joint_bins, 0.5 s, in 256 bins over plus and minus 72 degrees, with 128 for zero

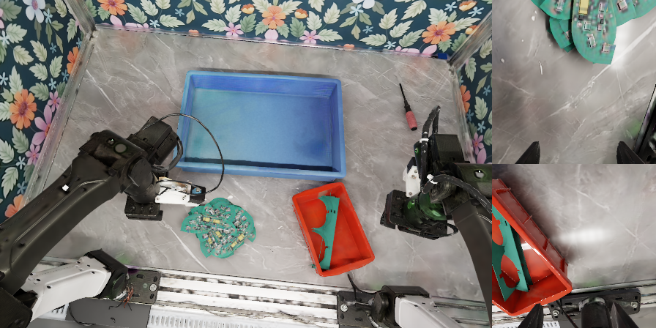R joints 4 67 61 -83 -1 14, 170 -291 153, -1 0 -100, -17 -99 0, 49. L joints -25 72 55 -74 2 61, 169 220 117, -3 -1 -100, -100 -5 3, 59. Camera -10 16 824, 38 2 -92, 10 -99 2

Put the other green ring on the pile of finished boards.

128 128 128 128 128 128 134 142 125 132 122 128 143 163
